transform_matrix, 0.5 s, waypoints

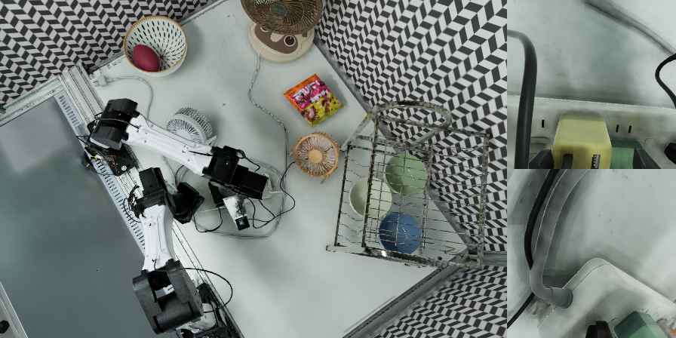R 146 3 43, 48 -6 -87, 79 45 41, 0. L 228 -50 91, -11 -18 -98, -97 23 7, 52. Camera 214 -183 1089, 11 17 -98, 84 -54 0
right matrix: -0.368 0.795 0.482 0.146 0.891 0.449 -0.060 0.003 -0.265 0.407 -0.874 0.043; gripper: 0.000
left matrix: -0.211 -0.971 -0.112 0.228 -0.957 0.229 -0.180 -0.050 0.200 0.069 -0.977 0.091; gripper: 0.052

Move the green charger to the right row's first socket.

right matrix: -0.383 0.816 0.433 0.138 0.883 0.461 -0.087 -0.005 -0.271 0.349 -0.897 0.029
left matrix: 0.591 -0.803 -0.076 0.224 -0.807 -0.589 -0.044 -0.025 -0.010 0.087 -0.996 0.126
